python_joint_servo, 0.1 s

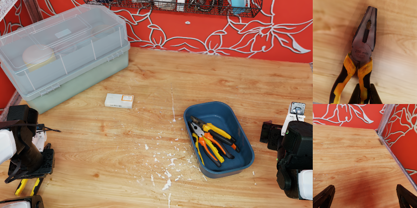R joints 5 83 16 44 22 -4, 356 -341 99, 88 -31 -37, -25 -95 21, 95. L joints 15 63 27 -48 -3 2, 150 356 29, 9 9 -99, 24 -97 -6, 15. Camera -109 1 724, 62 7 -78, 13 -99 1
right.servo_j([0.082, 1.450, 0.286, 0.760, 0.378, -0.075])
right.gripper.move(0.095)
left.servo_j([0.270, 1.091, 0.471, -0.838, -0.052, 0.027])
left.gripper.move(0.015)

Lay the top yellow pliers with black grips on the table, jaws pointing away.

left.servo_j([0.275, 1.153, 0.443, -0.736, -0.029, 0.037])
left.gripper.move(0.000)
